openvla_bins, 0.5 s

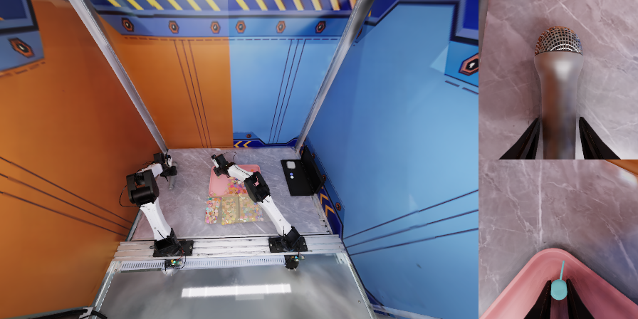R -167 77 1078, -43 8 90, 77 -49 42, 17. L -500 97 1047, -6 20 98, 99 -11 9, 44. Camera 892, 0 -65 -76

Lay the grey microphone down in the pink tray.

137 110 101 127 130 128 30 136 109 96 122 127 124 104
